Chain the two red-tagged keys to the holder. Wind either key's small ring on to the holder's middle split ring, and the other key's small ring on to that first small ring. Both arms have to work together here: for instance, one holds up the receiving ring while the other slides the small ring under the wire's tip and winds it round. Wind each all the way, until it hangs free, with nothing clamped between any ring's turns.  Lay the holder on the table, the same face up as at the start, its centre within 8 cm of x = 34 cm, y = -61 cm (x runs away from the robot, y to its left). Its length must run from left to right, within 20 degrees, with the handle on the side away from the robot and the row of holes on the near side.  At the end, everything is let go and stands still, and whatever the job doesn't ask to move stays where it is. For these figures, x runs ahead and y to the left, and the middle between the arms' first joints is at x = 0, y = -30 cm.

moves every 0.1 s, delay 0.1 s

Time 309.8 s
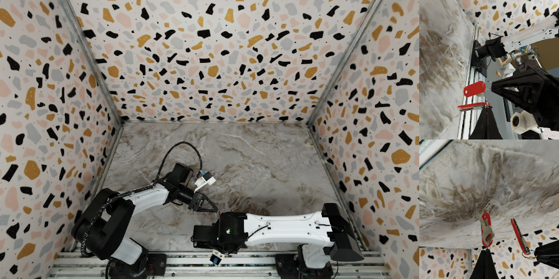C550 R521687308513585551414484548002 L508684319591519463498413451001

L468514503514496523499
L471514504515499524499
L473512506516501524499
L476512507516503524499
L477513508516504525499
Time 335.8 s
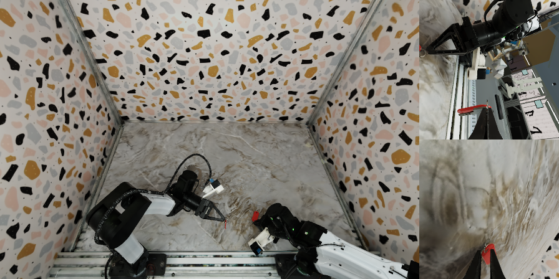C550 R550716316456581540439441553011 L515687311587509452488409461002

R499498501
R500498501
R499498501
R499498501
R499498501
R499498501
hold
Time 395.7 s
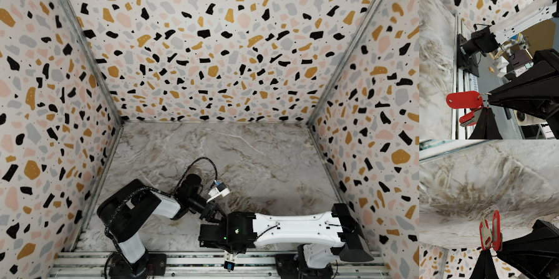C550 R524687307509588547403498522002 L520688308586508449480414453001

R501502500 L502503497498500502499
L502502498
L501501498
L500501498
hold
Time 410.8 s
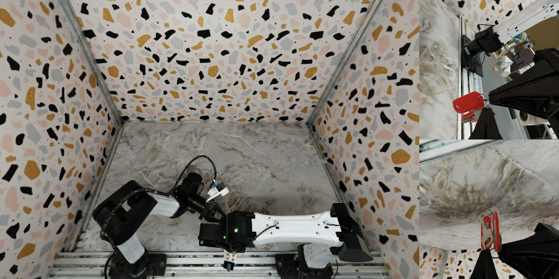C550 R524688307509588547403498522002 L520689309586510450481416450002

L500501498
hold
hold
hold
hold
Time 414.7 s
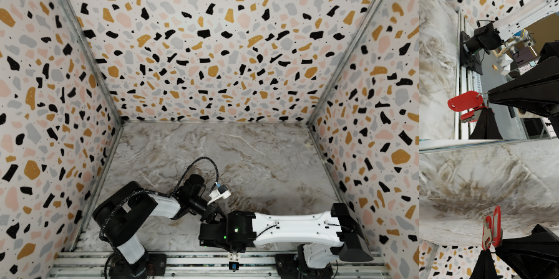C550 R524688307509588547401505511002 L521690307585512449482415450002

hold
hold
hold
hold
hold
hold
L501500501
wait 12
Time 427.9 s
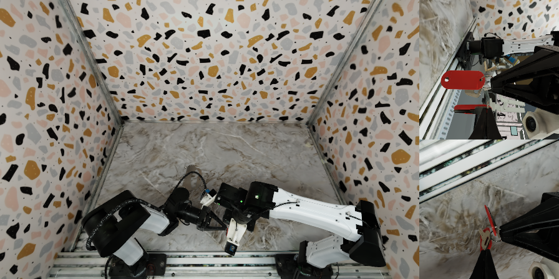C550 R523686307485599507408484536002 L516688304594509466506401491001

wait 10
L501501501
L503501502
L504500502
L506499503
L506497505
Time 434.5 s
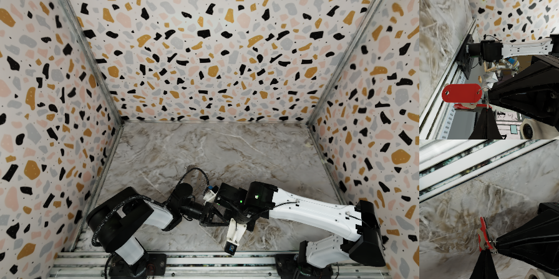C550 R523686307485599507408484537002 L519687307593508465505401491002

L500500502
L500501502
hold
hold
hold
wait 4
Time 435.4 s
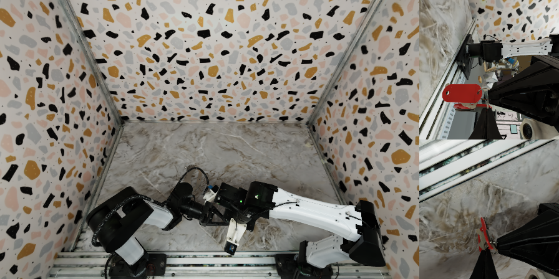C550 R523686307485599507408484537002 L519687308593508465505401491002

hold
L500500497
R502501501 L499501496
R502501501 L499501495
R502501501 L499501496
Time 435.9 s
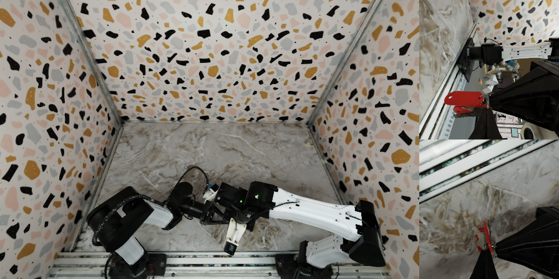C550 R522686307485599507409483537002 L519687309594509467506401490002

R502501500 L499501496
R502501501 L498501497
R502501501 L499501497
R502501501 L499501497
R502501500500496498500 L498501496
R502501500501491497500 L498501496
R501501500501488497500 L498501496
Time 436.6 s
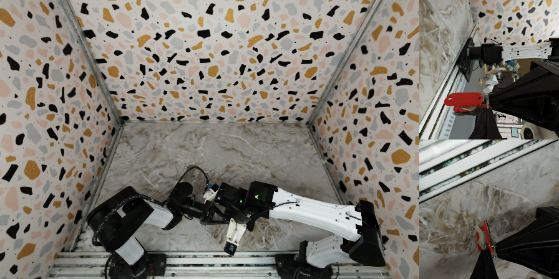C550 R522686307485599506408484535002 L519687309594509467506401490002

R501501501502486497500 L497501495
R501500501502485497500 L497501495
R501500501502485497500 L497501495
R501500501502485497500 L497500495
R501500501502485497500 L498500495
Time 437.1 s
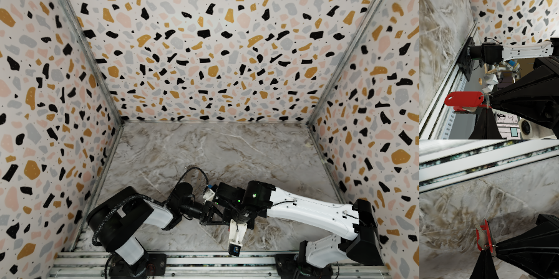C550 R522686307487599506403486520002 L519688309594509467506401491002

R501500501503484497500 L498499495
R501500501503484498500 L498499495
R501499501502488498500 L498499495
R502499501502493499500 L499498496
R502499501501496499500 L499498498
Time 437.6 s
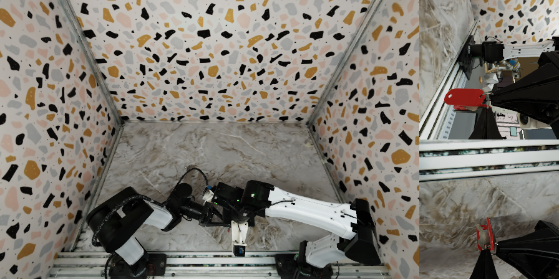C550 R522686307487599505401487504002 L518688307593509466507401492002

R502499501 L500497500
R502500500 L500498501
R503500500 L500498501
R503500500
R503500500 L501499502
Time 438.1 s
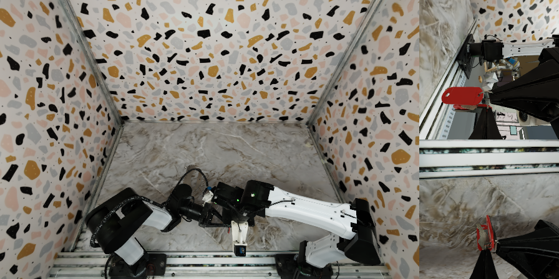C550 R522686307487599506401487501002 L518688307593509465506401491002

R502500500
R502500499
hold
hold
hold
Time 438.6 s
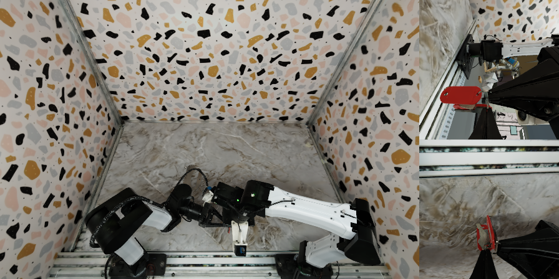C550 R522686308487599506401487501002 L518687307594509466506401491002

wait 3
L502500501
L502500501
L502500501
L502500501
L502500501
L502500501
L502500501
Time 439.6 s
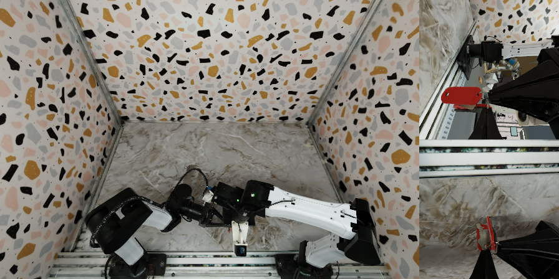C550 R522686307488599506401488501002 L519688307594509466506401491002

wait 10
L501500500
hold
L502500500
hold
hold
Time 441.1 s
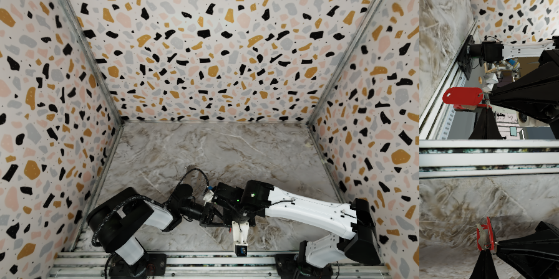C550 R523687307489599506401489501002 L519688307594509466506401491002

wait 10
L500500500
hold
L500500501
L500501500
hold
hold
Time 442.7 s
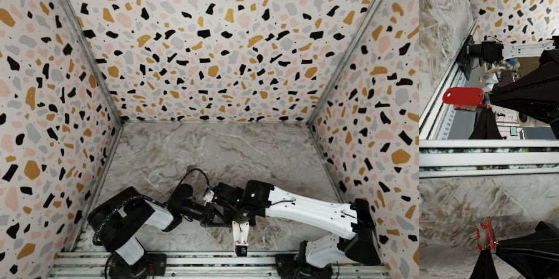C550 R523686307489599506401489501002 L519688307594509466506401491002

L500501500
L500502500
L500502500
L499502500
L499502500
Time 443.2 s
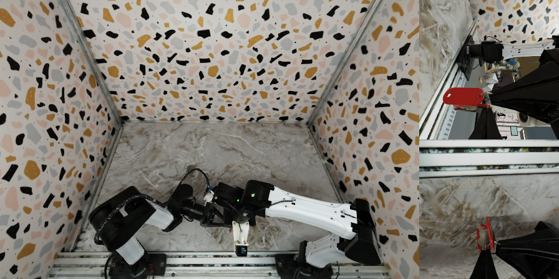C550 R523686307489599506401489501002 L519688307594508466505401491002

L499503500
L499503500
L499503500
L499504500
L499504500
L499504500
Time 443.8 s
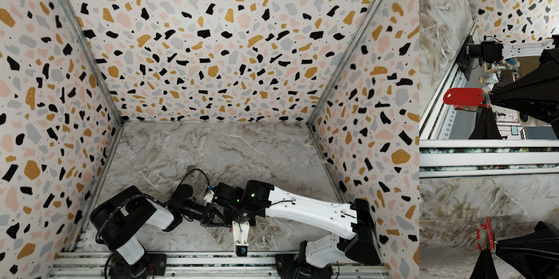C550 R523686307489599506401489501002 L520688307594508466505401490002

L499504500
L499504500
L499504499
L499503499
L499502499
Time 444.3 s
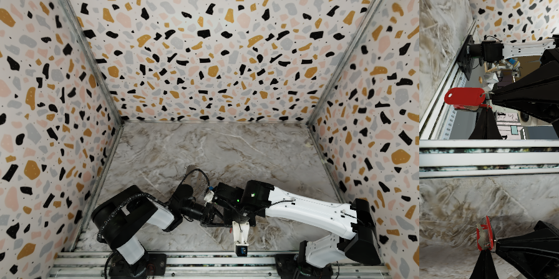C550 R523687307489599506401489501002 L520689307593508465505401490002

L499502500
L499502499
L499502499
L499502499
L499502499
L499502499
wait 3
L499502500501501501499
L499502500502501501499
L500502500504501501499
L500502500504501501499
L500502501504501502499
L500503502504501502499
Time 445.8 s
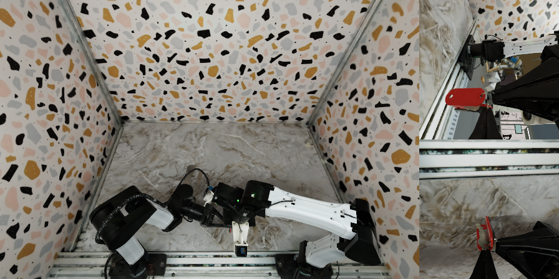C550 R522687307488599505401488501002 L519689307593509465504401486002

R501499501 L501503501504501502499
L501504501504501502499
L500504501504501502499
L500504502504500503499
L500505502504500503499
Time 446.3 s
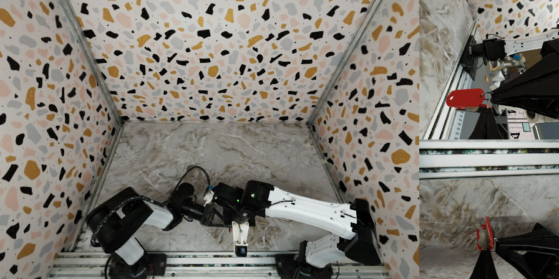C550 R522687307488599505401488501002 L519689307593511464503403478002

L500505502504500503499
L500505502502500503499
L500505502500500503499
L500505502498499503499
L500505502498499503499
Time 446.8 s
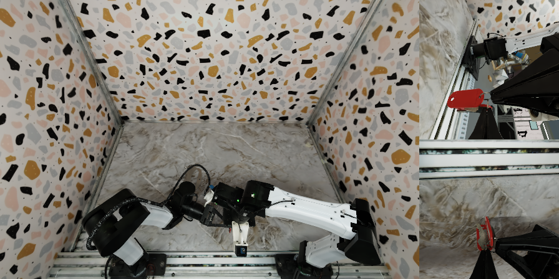C550 R522687307488599505401488501002 L519689307592513464502404472002

L500505502497499503499
L500505502497499503499
L500505502497499503499
L500505502497499503499
L500505502497499503499
L500505501497499503499
L500505501497499503499
L500505501497499503499
L500505502498499503499
L500505502499499503499
L500506502499499503499
L499506501500499503499
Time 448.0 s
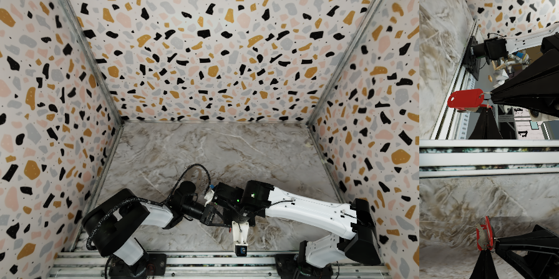C550 R523687308489599506401488501002 L519689307592513464502404471001

L499506502
L499507502500499503499
L499507502500499503499
L498507502500499503499
L498508502500499503499
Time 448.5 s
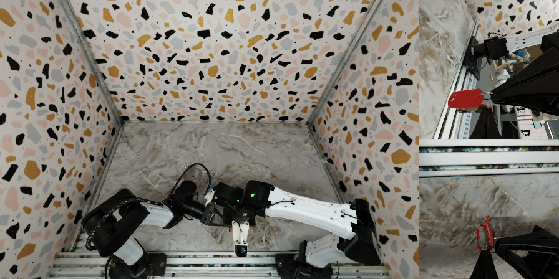C550 R523687308489599506401489501002 L519689307592514463502405469001

L498508503500498503499
L498508503500498504499
L498509503499498504499
L498509503498498504499
L498509503498498504499
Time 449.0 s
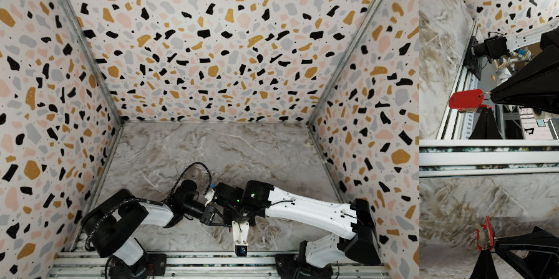C550 R523687308489599506401489501002 L519689307592514463501406465001

L498508503497498504499
L498509503497497504499
L498508503497497504499
L498508503497497504499
L498509503497497504499
L498508503497497504499
L498509503497497504499
L498509503497497504499
L498508503497497504499
L498509503497497504500
L498509503497497504499
L498509503497497504499
L497510504497497504499
L497510504497497504499
L497511504497497504499
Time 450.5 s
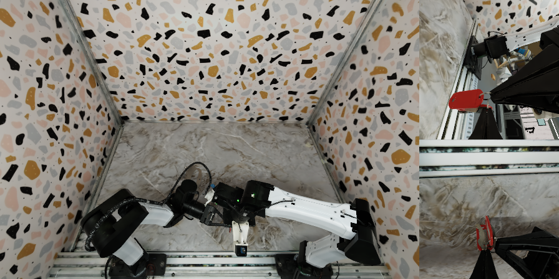C550 R523687307488599506401488501002 L519689307591514462500406465001

L497511504497497504499
L497512505497497504499
L497512505497496505499
L497513505497496505499
L497513505497496505499
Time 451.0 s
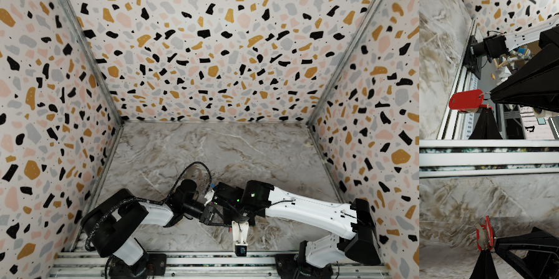C550 R522686307488599506401488501002 L519689307591514462499407465001

L497513505496496505499
L497513505496496505499
L497513505496496505499
L497513505496496505499
L497513505496496505499
L497513505496496505499
L497513505496496505499
L497513505496496505499
L497513505496496505499
L497513505496496505499
L497513505496496505499
L497513505496496505499
R501500500 L497513505496496505499
R501499500 L497513505496496505499
L497513505496496505499
R501498499 L497513505496496505499
R501498499 L497513505496496505499
R502497499 L497513505496496505499
R502498500 L497514505496496506499
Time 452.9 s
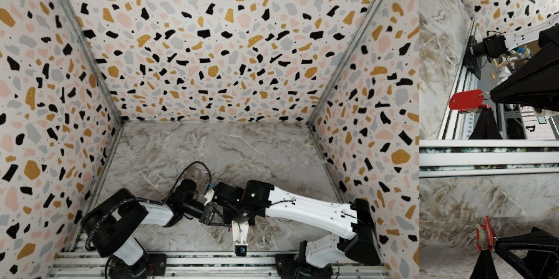C550 R522686308488599506401488501002 L519689307591514461499407464001

R502497500 L497514505496496506499
R501497500 L497514505495496506499
R501498499 L497514505495495506499
R501498499 L497515505495495506499
L497515505495495506499
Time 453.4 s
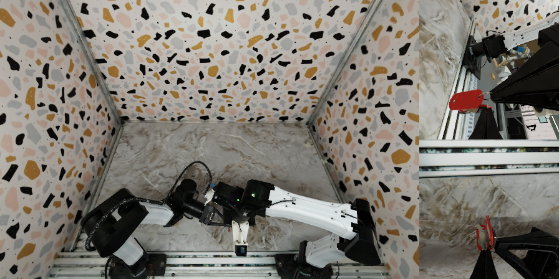C550 R522686307488599506401488501002 L519688307591513461498407463001

L497515505495495506499
L497516505494495507499
L497516505494495507499
L497516505494495507499
L497516505494495507499
L497516505494495507499
R500500501 L497514504491495507499
L497513503489494507499
R500501501 L498511502486494507499
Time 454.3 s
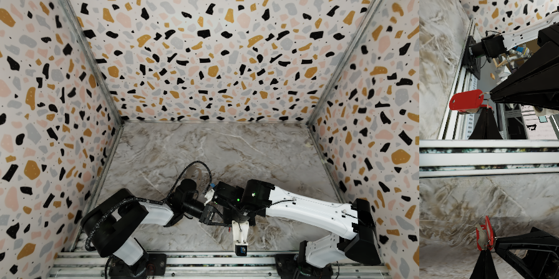C550 R522685307488599506401488501002 L519688307591513461497407463001

R500502500 L498511501485494507499
R501503500 L498510501484494507499
R501504500 L498508500485494506499
R501504501 L499507499485495505499
R501505500 L499505498485495505499
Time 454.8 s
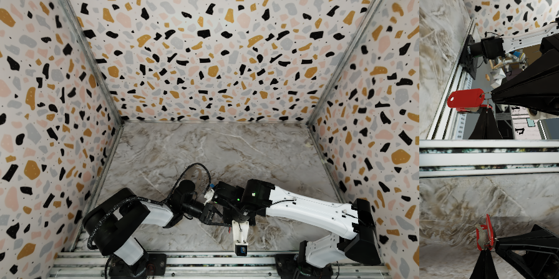C550 R522685307488599506401488501002 L519687307592511462501403475001

R500505500 L500504498485496504499
R500505500 L500502498486495504499
R501505501 L499501499489496503499
R501505501 L499500499493497502499
R500505501 L499500499495498502499
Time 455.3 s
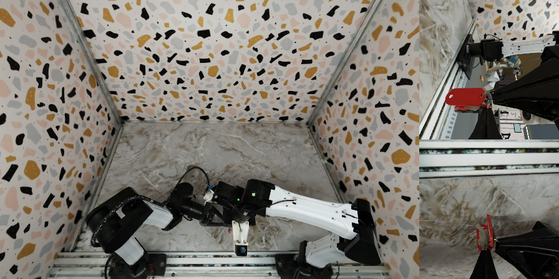C550 R522685307488599505401488501002 L519687307593509464505401488001

R500505500 L499500499497498501499
R500505501 L498500499
R501505501 L497499499
R501504501 L497498499
R501503500 L498497499
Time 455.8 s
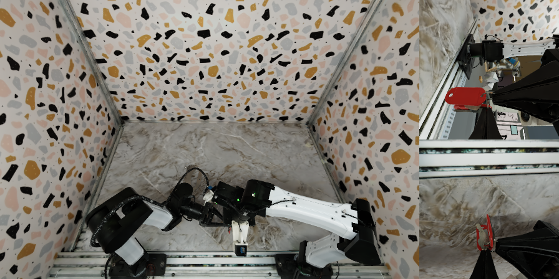C550 R522686307487599506401487501002 L518688307593510466507401491001

R501502500 L497496498
R502502500 L495496498
R502502500 L495496497
R502502500 L496496497
R503501500 L497496498
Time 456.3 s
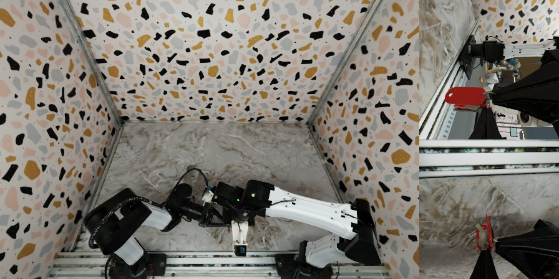C550 R522686307487599506401487501002 L518688307594510466508401492001

R503501500 L497495498
R503501500 L497495498
R503501500 L497495498
R503501500 L498496497
R503501499 L499496497
R502501500 L500496497501502498500
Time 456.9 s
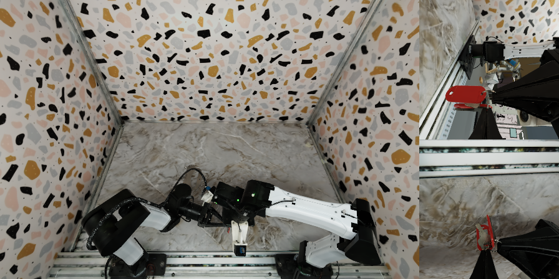C550 R521686308487599506401487501002 L517688307594510467508401492001

R502501500 L500496498
R502501500 L500496499
L500496499
L501497500
L501498500
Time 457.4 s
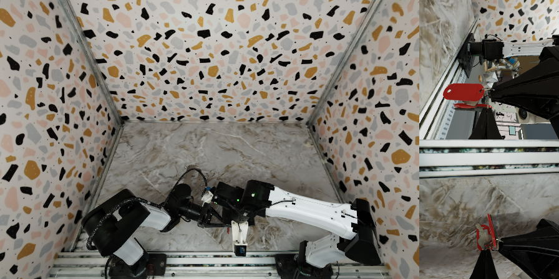C550 R522686307487599506401487501002 L517688306593509465507401492001

hold
hold
hold
hold
hold
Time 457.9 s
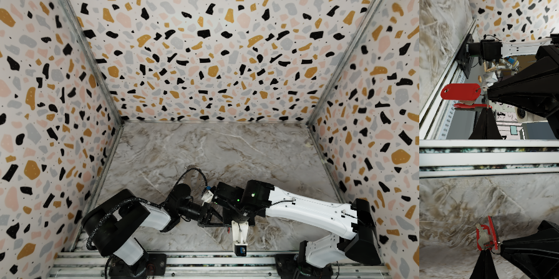C550 R522686308487599506401487501002 L517687307593509466506401491001

R500500500503499500500 L500501500502503501499
R500500500506497500500 L500501500505505502499
R500500500509496500500 L500501500508508503499
R498499500510496501500 L501498501510509502499
R497498501511496502500 L500500501510510503499
R496498503511496503500 L498505499508510505499
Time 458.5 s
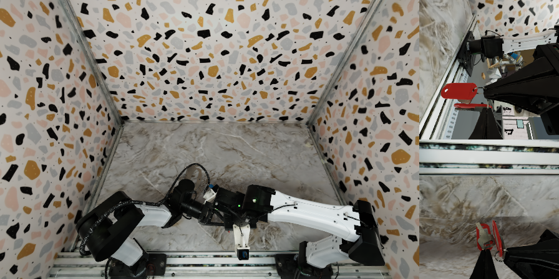C550 R523687306489599512401490496002 L518686307591512460506402482001

R496498503511496503500 L497506497507510506499
R495497504511496504500 L496505496507510506500
R495497504508498503500 L495503495505508505499
R495497504506499503500 L494502494502505503500
R494498504504499503500 L494503494500503502500
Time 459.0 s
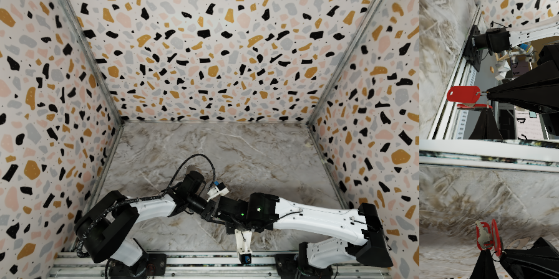C550 R524687306488597521401489491002 L519687307586522454509405471001

R495498503503499502500 L496501496
R495498502 L497499497
R495498501 L497498498
R496498501 L498498498
R497498501 L499497499
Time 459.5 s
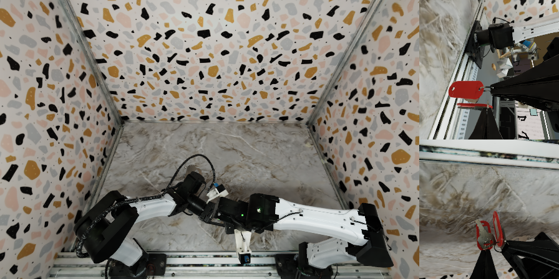C550 R523687307487596524401489490002 L517688306585524453510405471001

R498499501 L500496500
L500497501
L501497501
L501497501
L501498501
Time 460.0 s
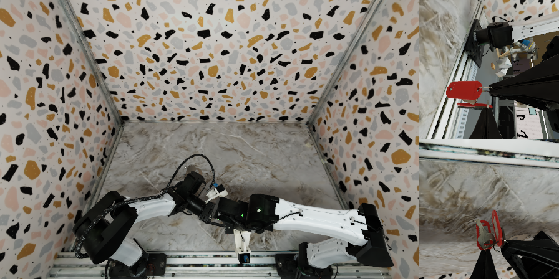C550 R522686307486596524401488490002 L517688306585523452510405471001

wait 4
L501502500
L501503500
L502503500
L503503500
L504503500
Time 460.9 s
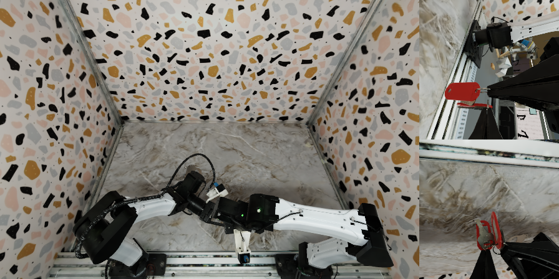C550 R522686307486596524401488490002 L517687306585523452509405471001

L504504500
L503504501
L503505501
L502505500
L502505500
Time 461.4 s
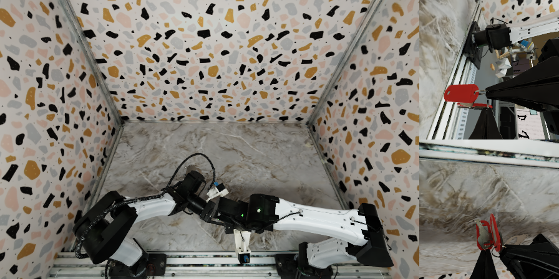C550 R522686307486596524401488490002 L518687307585522452508405470001

L502506501
L502506501
L501505500
L501503500
hold
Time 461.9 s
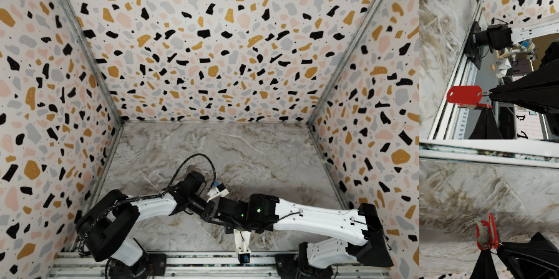C550 R522686307486596524401488490002 L518688307585522452509405471001

hold
hold
hold
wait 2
L501501500
hold
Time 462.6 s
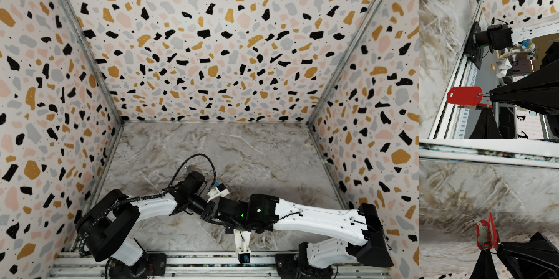C550 R522686307486596524401488490002 L518688307585523452509405471001

L502500500
L502500500
hold
hold
hold
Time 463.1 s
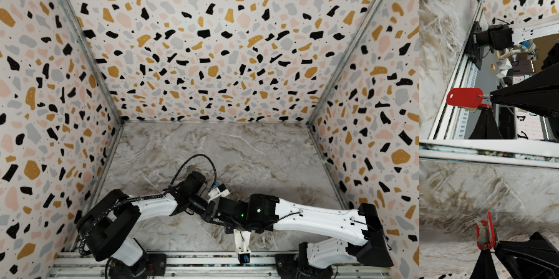C550 R522686307486596524401488490002 L519688307585523452509405471001

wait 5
L500500499
L500499499
L500499498
L500499498
L500499498
L500499498
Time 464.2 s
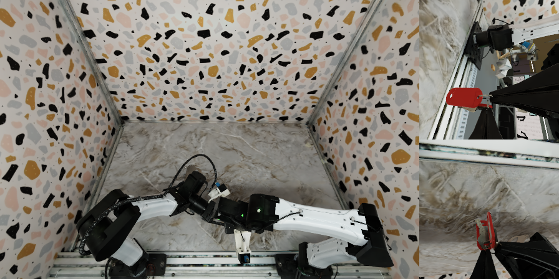C550 R523687307487596524401489490002 L519688307585523452510405471001

hold
hold
hold
hold
hold
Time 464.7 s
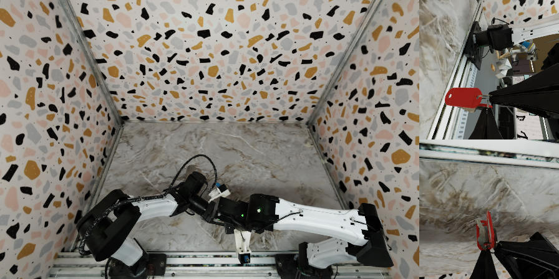C550 R523686307486596524401489490002 L519688306585523452509405471001

hold
hold
hold
hold
hold
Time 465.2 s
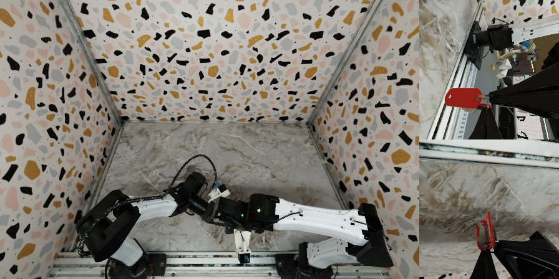C550 R522686307486596524401488490002 L519688306585523453509405471001

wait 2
L501499500
hold
L502499500
L502499501
L502499501
L502499502
L502499502
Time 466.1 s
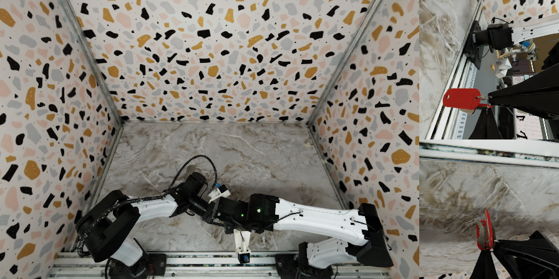C550 R522686307486596524401488490002 L519688306585523452510405472001

L502499502
L502499502
L502499502
L502499502
L501500502
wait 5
L501500501
L501499502
L501499502
